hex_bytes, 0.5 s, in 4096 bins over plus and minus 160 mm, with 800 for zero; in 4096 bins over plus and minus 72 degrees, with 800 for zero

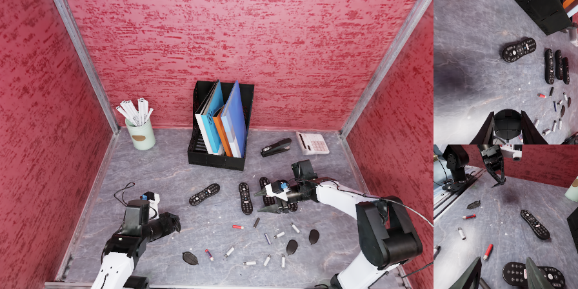R 161 774 392, -93 35 -8, -13 -13 98, 52. L -139 806 337, 45 69 57, 80 -60 9, 33. Camera 910, 1 76 65, 100 -1 0

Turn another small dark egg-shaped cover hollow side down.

88190F8D577C8FF883740871B369E75EC847A0DFFF
